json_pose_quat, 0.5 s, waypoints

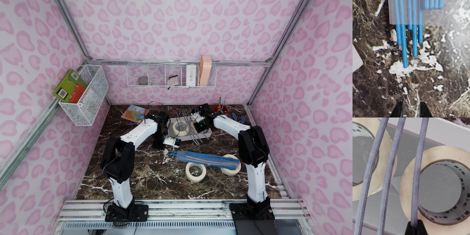R 475 -84 69, 39 22 -89, 51 -86 1, 2. L 313 139 99, -3 -14 -99, -98 19 0, 18. Camera -104 70 871, 64 -1 -77, -1 -100 0
{"right": {"position": [0.475, -0.084, 0.069], "rotation": [0.057, -0.939, -0.256, -0.225], "gripper": 0.002}, "left": {"position": [0.313, 0.139, 0.099], "rotation": [0.058, 0.634, -0.770, 0.044], "gripper": 0.018}}

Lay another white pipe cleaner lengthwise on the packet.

{"right": {"position": [0.415, -0.107, 0.119], "rotation": [0.102, -0.889, -0.380, -0.233], "gripper": 0.000}}
